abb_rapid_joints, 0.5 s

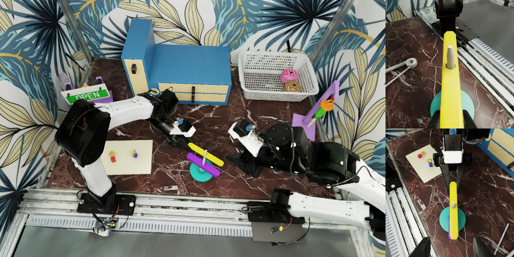R joints 69 40 59 -57 7 5, 105 -110 275, 39 68 -62, 87 -50 -1, 41. L joints -33 99 63 -48 66 84, 178 8 137, -47 -78 -40, -86 51 1, 18. Camera -173 6 848, 52 0 -86, 4 -100 2
T_ROB_R: MoveAbsJ [68.6,39.9,59.3,-57.3,7.2,4.7], vmax, fine, tool0;
T_ROB_R: g_MoveTo 41.4;
T_ROB_L: MoveAbsJ [-33.1,98.8,63.3,-48.4,65.7,83.8], vmax, fine, tool0;
T_ROB_L: g_MoveTo 17.6;

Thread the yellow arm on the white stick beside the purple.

T_ROB_R: MoveAbsJ [68.6,39.9,59.3,-57.2,7.2,4.7], vmax, fine, tool0;
T_ROB_R: g_MoveTo 42.3;
T_ROB_L: MoveAbsJ [-33.0,99.2,62.2,-48.3,65.4,84.0], vmax, fine, tool0;
T_ROB_L: g_MoveTo 0.0;
